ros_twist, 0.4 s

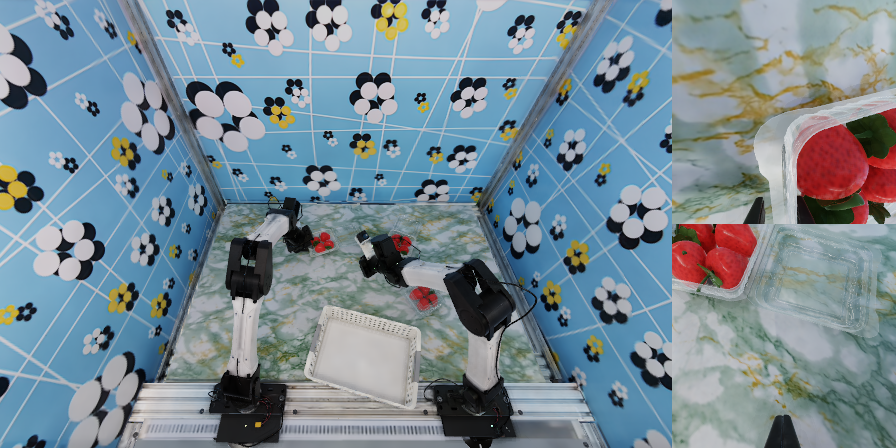R 428 -28 47, 59 40 -70, 57 -82 1, 0. L 492 174 27, 17 -37 -91, 33 -85 40, 19. Camera -108 68 900, 64 0 -77, 1 -100 0

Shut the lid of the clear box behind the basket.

right_twist: {linear: {x: -0.003, y: 0.000, z: -0.002}, angular: {x: -0.01, y: 0.01, z: 0.00}}
right_gripper: {position: 0.000}
left_twist: {linear: {x: -0.001, y: -0.001, z: 0.014}, angular: {x: -0.01, y: 0.00, z: 0.00}}
left_gripper: {position: 0.002}
